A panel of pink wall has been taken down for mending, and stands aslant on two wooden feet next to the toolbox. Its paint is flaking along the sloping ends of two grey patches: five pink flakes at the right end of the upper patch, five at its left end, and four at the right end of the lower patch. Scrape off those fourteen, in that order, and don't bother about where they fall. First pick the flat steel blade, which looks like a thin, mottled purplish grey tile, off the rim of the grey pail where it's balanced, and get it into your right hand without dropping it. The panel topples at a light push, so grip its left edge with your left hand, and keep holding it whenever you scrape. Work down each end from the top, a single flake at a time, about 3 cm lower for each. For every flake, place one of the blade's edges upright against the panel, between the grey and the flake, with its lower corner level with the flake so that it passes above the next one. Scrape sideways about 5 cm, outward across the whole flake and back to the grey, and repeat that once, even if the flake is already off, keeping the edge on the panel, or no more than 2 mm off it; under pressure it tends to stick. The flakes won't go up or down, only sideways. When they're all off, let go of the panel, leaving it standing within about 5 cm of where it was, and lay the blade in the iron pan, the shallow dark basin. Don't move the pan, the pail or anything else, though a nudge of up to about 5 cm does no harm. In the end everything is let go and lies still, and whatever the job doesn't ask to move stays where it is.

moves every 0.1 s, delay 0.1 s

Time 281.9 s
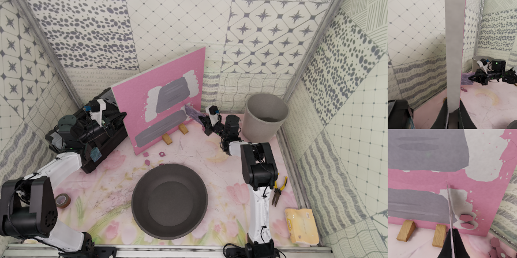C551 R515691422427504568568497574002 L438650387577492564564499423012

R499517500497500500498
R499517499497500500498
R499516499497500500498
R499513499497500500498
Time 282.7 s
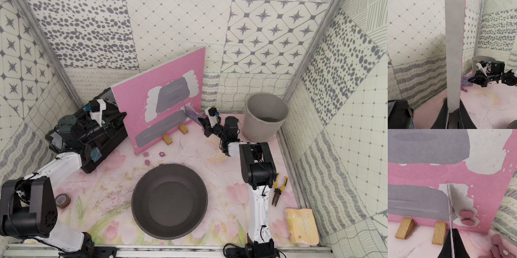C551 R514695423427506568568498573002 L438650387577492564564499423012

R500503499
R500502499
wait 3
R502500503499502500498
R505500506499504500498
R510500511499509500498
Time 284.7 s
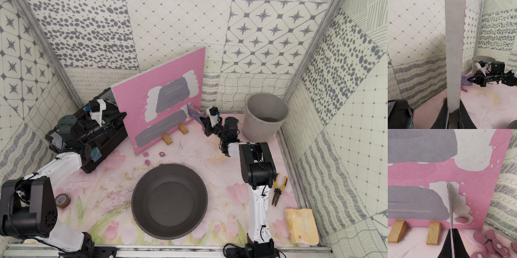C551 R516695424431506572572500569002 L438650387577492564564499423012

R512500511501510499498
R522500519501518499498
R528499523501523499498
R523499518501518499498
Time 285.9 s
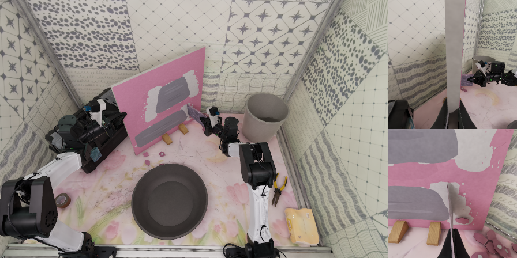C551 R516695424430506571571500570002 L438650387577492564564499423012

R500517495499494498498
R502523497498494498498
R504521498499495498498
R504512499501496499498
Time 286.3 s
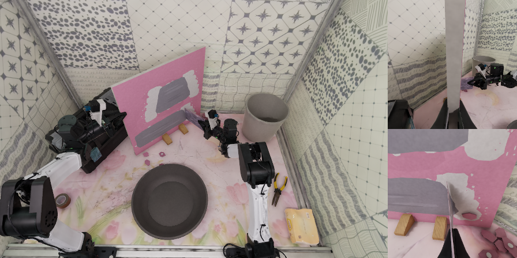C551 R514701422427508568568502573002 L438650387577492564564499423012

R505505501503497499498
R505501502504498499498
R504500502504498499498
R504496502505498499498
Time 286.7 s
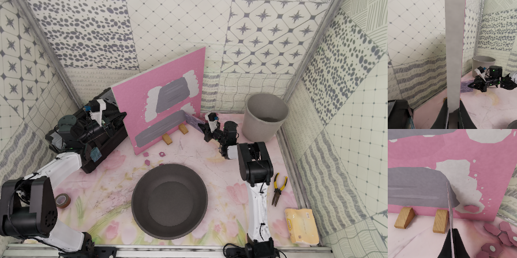C551 R515705422426510566567503574002 L438650387577492564564499423012

R503491502506498500498
R502489504506500499498
R500489505506501499498
R500491505504501499498
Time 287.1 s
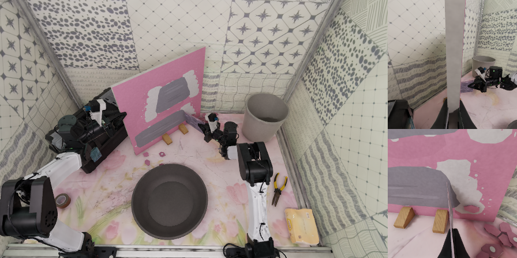C551 R515705422426508566567502575002 L438650387577492564564499423012

R502492505504501499498
R501492504504501499498
R501492504504501499498
R501492504504500499498
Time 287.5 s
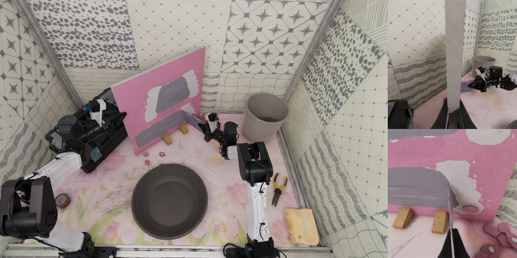C551 R515705422426508567567502574002 L438650387577492564564499423012

R501493503504500499498
R500493503503500499498
R500494503
R500495502
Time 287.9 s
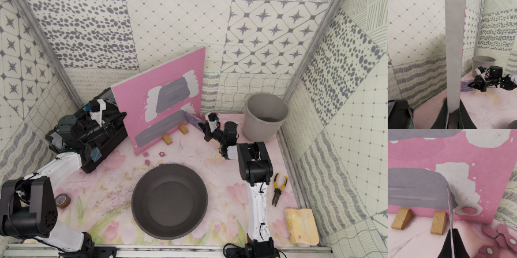C551 R515704423426507567567500574002 L438650387577492564564499423012

R501497501
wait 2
R503499503500502500498
R506500505500504501498
R512500511500510500498
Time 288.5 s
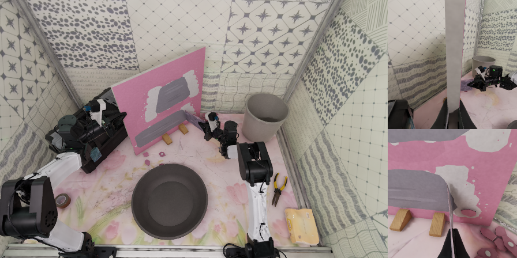C551 R515704423427507568568498574002 L438650387577492564564499423012

R517499517500515501498
R525500522500521501498
R530499524500524501498
R524500519500519501498
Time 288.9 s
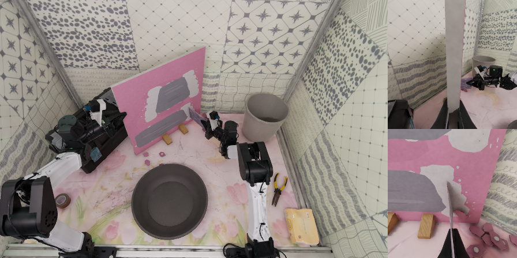C551 R520703427436507577577497564002 L438650387577492564564499423012

R517500512499513502498
R500500499499499502498
R486500489499488502498
R477500480499480502498
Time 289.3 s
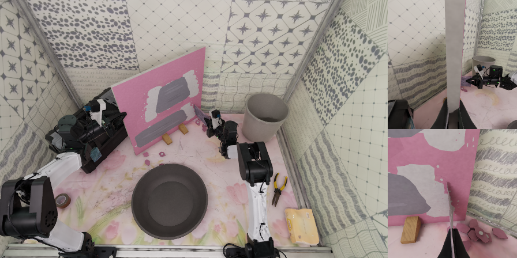C551 R523704430444507583583496556002 L438650387577492564564499423012

R472500474499475502498
R479500479499480502498
R486501485499486501498
R501501500499500501498
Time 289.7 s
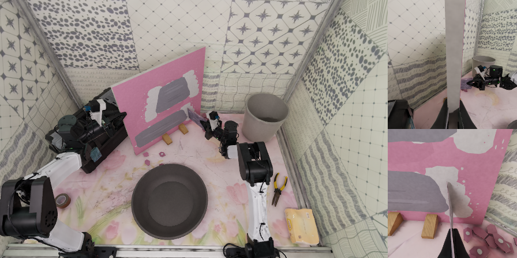C551 R517703425430506572572498570002 L438650387577492564564499423012

R513502512499511500498
R524502520499520500498
R531502525499525501498
R528502522499522501498
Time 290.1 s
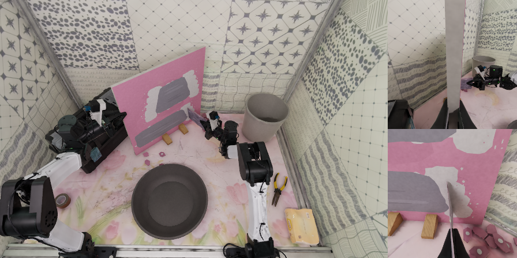C551 R518703426432506573573498568002 L438650387577492564564499423012

R526501520500520500498
R508501505500506500498
R493500493500493501498
R488500490500489501498
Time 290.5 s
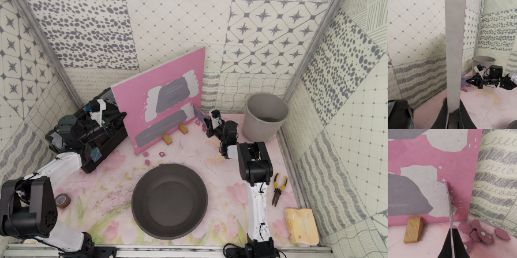C551 R523703430443507582582497557002 L438650387577492564564499423012

R485500486500487501498
R485501485500486501498
R486501485500486501498
R487501486500487500498
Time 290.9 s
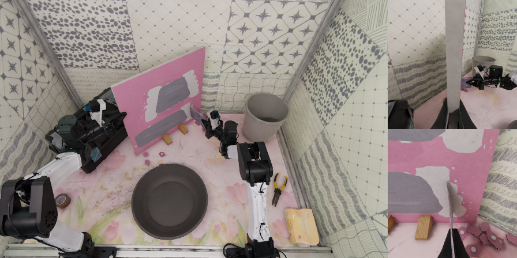C551 R519703427435506576576498565002 L438650387577492564564499423012

R488502487500489500498
R492502491499492500498
R495502493499494500498
R497502495499496500498
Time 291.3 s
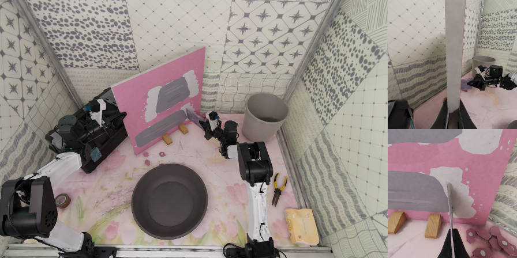C551 R516703424428506570570498572002 L438650387577492564564499423012

R500499493499497500498
R504496491
R504497491
R503496492
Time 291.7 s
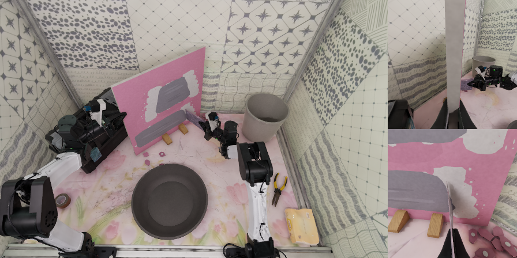C551 R516704423427506568569498573002 L438650387577492564564499423012

R502491494
R502490495
R502490496
R502490495
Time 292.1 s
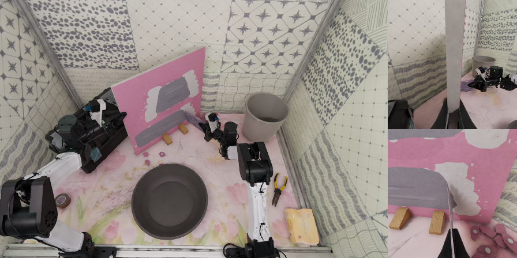C551 R516705423427507568568499573002 L438650387577492564564499423012

R502489496
R501489498
R500493499
R500499500
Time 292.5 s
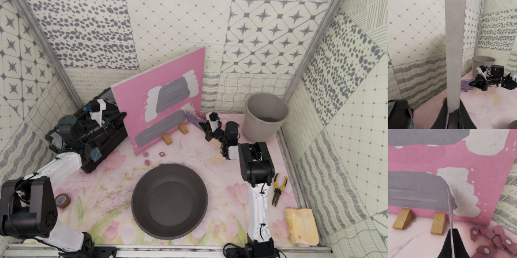C551 R516702422426506567567498574002 L438650387577492564564499423012

R500503500
R500504500
R500503500
R500503500
R500503500
R500503500
R500503500
R500502500
R500502500
R500502500
R500502500
R500502500
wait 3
R504491497495501502498 L500500500500501500540
R507480493491502503498 L500500500500501500540
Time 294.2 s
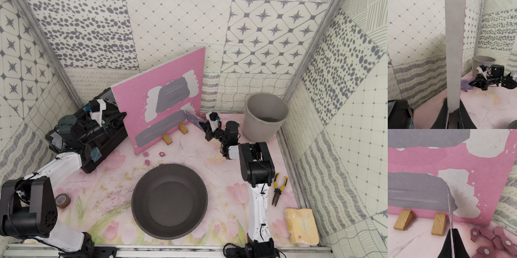C551 R516702421426506567567498574002 L438650387576492564564500423016

R510465489487503505498 L501500499499502499531
R513448489486504506498 L504497496499504498500
R513447490487504507498 L504496495499504498500
R511455485483505507498 L497496490499504498500
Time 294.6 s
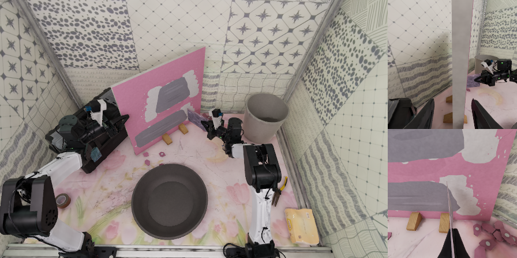C551 R519693418427511568569509572002 L438651388575492566566500425051

R509468479478505507498 L490496485500503499500
R506482481478504506498 L489496484
R499490474479505506498 L483495478
R491499467480505506498 L482493473
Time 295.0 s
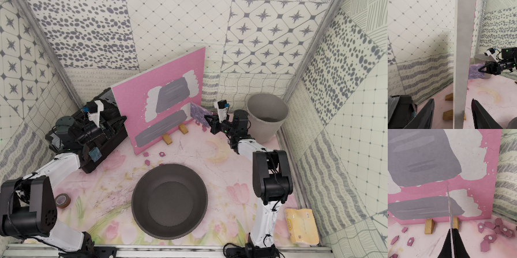C551 R521680413429517568570523567002 L435652386576493565565499424051

R488504462480505506498 L481492471501503499500
R482501460482504507498 L482493473502503499500
R481496461483504507498 L486494475501503499500
R484496464485505507498 L488496477501503499500
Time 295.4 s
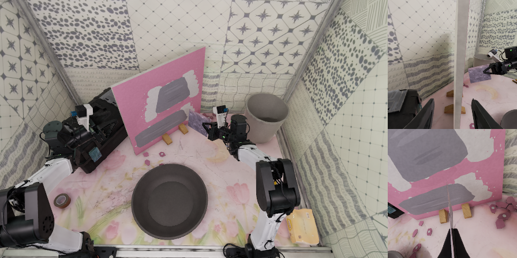C551 R517683399431528567572541557002 L427651380575492565565499424051

R484496463484505507498 L494496481501503500500
R484498462484506506498 L499495486501503500500
R483499462483506506498 L502496489
R483498461483506506498 L502497491
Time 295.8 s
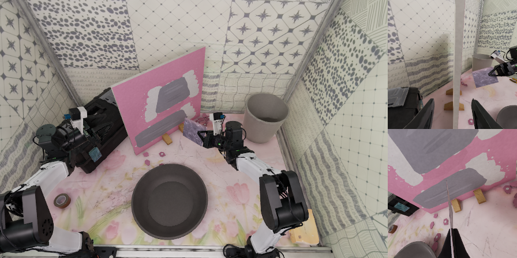C551 R512682387432534564571551548002 L425651378576492564564499423051

R484499461483506507498 L501497492
R485501461483507506498 L501497492
R485502460482507506498 L501497494
R484501460482507506498 L500498496
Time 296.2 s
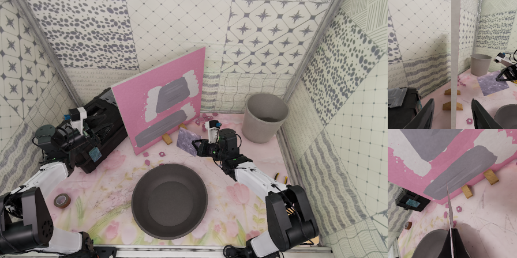C551 R506683374432541561570562536002 L425650376577492563563499423051

R485501461483507506498
R486502461483507506498
R486503461482507506498
R487503462482507506498
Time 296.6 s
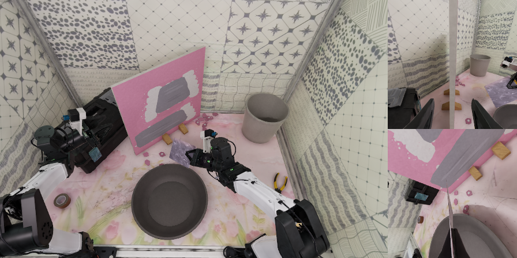C551 R500683360431546556567571523002 L425650375577492563563499422051

R486503462482507506498
R486503461482508506498
R486503461482508506498
R487507462482508506498
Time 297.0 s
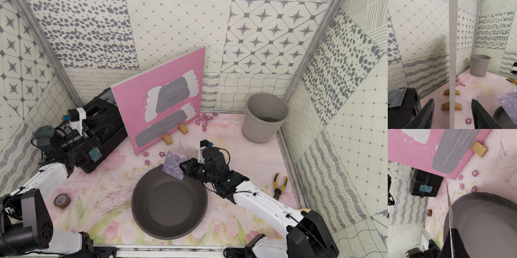C551 R493684344430552549563577507002 L425650375577492563563499422051

R488511464481509506498
R491513471483508505498
R492521477484508504498
R494528481486508505498
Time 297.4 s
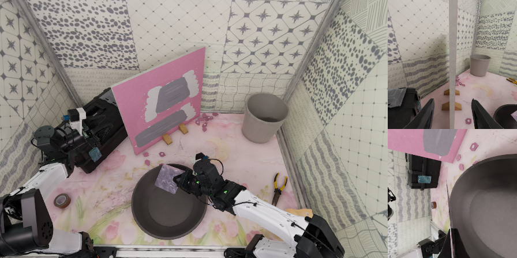C551 R489688333430558542560580490002 L425650375577492563563499422051

R494526486489507505498
R491527487490506506498
R488523491491506507498
R487524490492505507498
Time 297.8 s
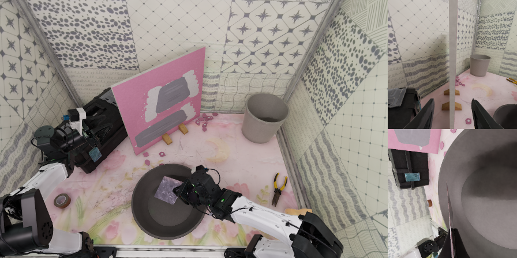C551 R489698327431562538558578478002 L425650375577492563563499422051

R489522493493505506498
R490516497496504506498
R490511500498504506498
R492505502500503505498
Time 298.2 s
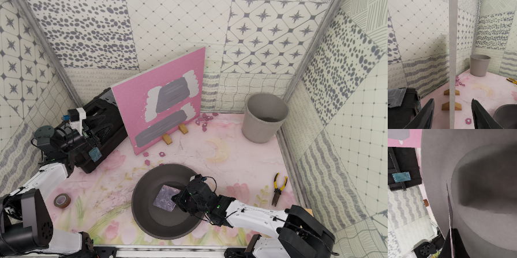C551 R488707323431563535556577469002 L425650375577492563563499422051

R493504503501502504498
R494503504502502503498
R494506503
R496508502
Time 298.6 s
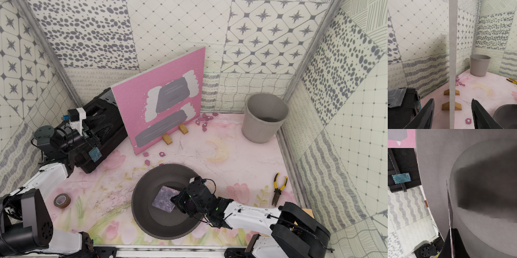C551 R487709323430562535553578468002 L425650375577492563563499422052

R496507502
R496507502
R496506503
R496503502
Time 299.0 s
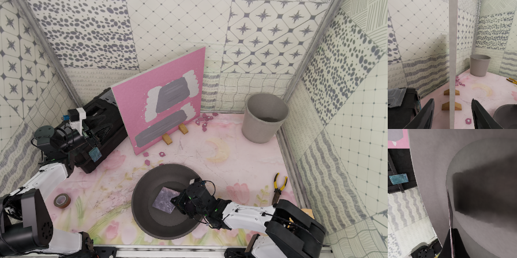C551 R487712323430562535553578468002 L425650375577492563563499422052

R496501502
R496499502
R496500502
R497501502
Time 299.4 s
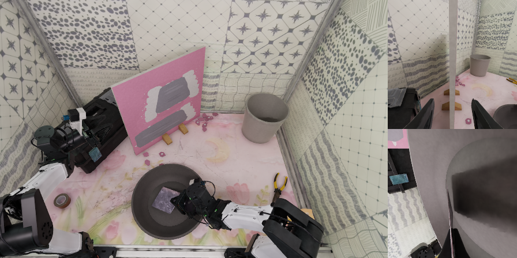C551 R486713323430561536552579468002 L425650375577492563563499422052

R497501501
R498500501
R498499501
hold
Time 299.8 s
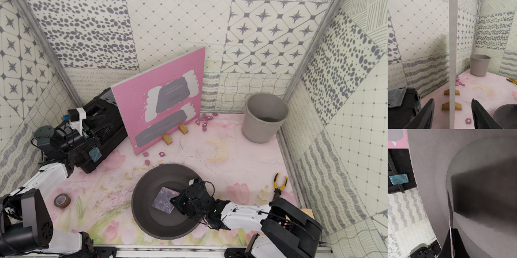C551 R486713323430561536552579468002 L425650375577492563563499422052

hold
hold
hold
hold
R500499500500499500514
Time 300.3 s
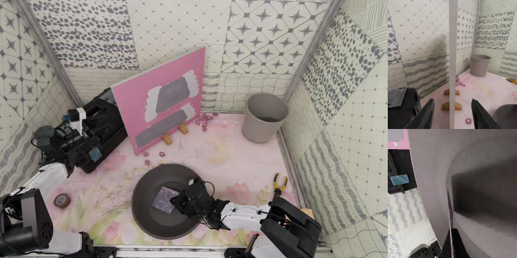C551 R486713323430561537552579468002 L425650375577492563563499422052

R500499500500499500514
R500499500500499500511
hold
hold
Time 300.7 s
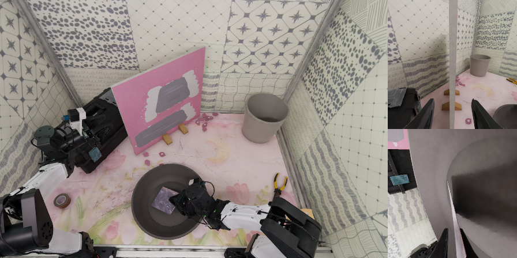C551 R486713323430561537552579468015 L425650375577492563563499422052

hold
R501500499499500499517
R503500498498500498517
R507502496497500495522
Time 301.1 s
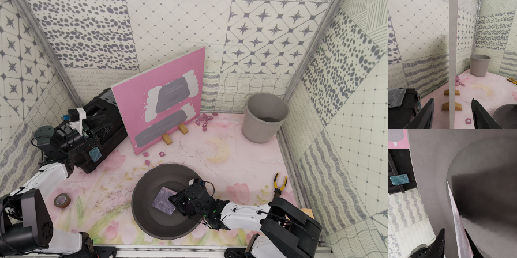C551 R486714323430562536553579468031 L425650375577492563563499422052

R511502494495500492514
R515501491494500491509
R519502489494500489500
R522503486494500489500
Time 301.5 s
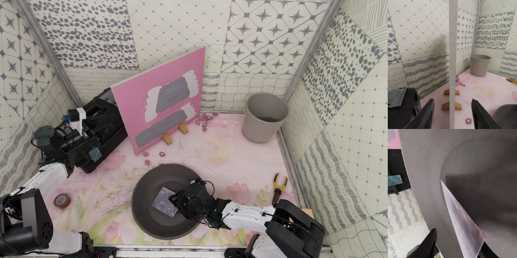C551 R488714322434567534557574465046 L425650375577492563563499422052

R524502485494499490500
R521493488496499493500
R517485490497499495500
R513471493499500497500
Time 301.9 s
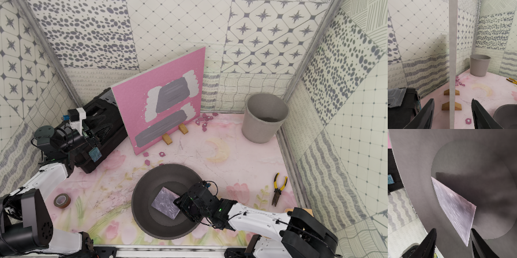C551 R494711318438572531562569462046 L425650375577492563563499422052

R511461494500500499500
R510451494501500500500
R509447494501500501500
R509454494500500500500
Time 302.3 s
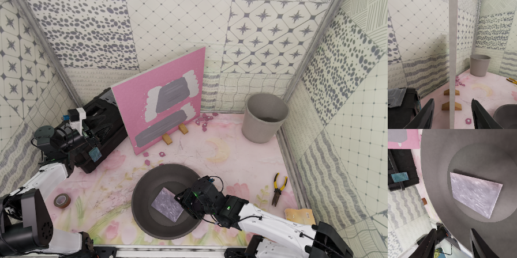C551 R494697318435569533559573464046 L425650375577492563563499422052

R510462494499500499500
R510482494498500497500
R509496494497500496500
R508504495497500496500
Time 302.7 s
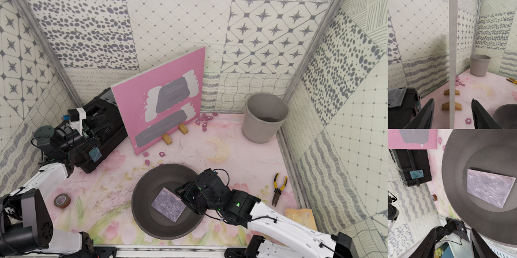C551 R495683317433566534557575466046 L425650375577492563563499422052

R506504496498500497500
R504501497
R503500498
R502499499
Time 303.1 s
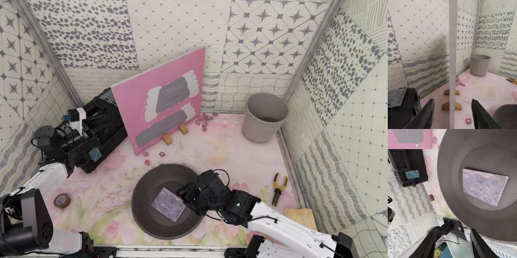C551 R496685317435569533559573464046 L425650375577492563563499422052

R501498500
R500497500
R500497500
R500498500
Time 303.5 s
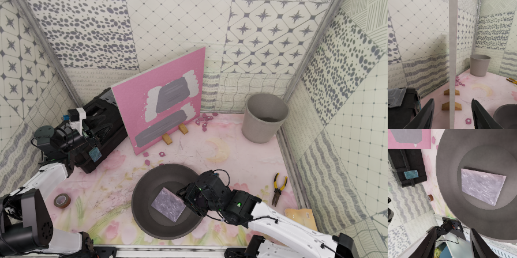C551 R497685316435569533559572464046 L425650375577492563563499422052

hold
hold
hold
hold
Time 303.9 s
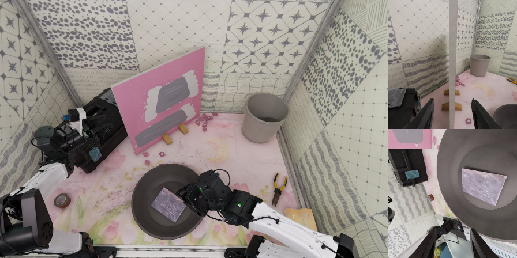C551 R497684316435569533559573464046 L425650375577492563563499422052

hold
hold
hold
hold
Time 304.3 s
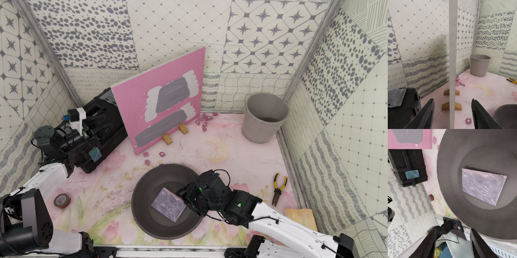C551 R497684316435569533559573464046 L425650375577492563563499422052

hold
hold
hold
hold
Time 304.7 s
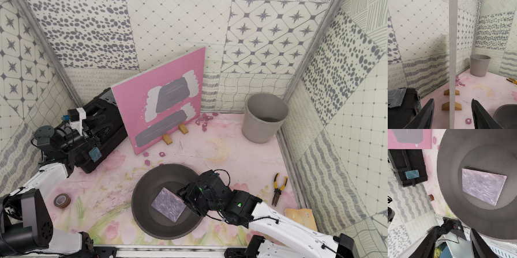C551 R497684316435569533559573464046 L425650375577492563563499422052

hold
hold
hold
hold
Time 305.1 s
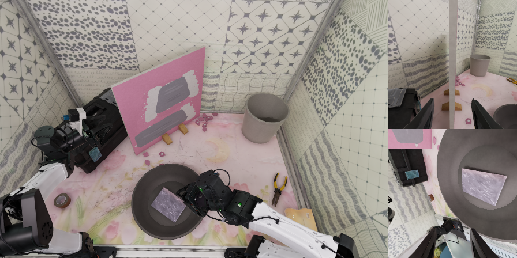C551 R497684316435569533559573464046 L425650375577492563563499422052

done
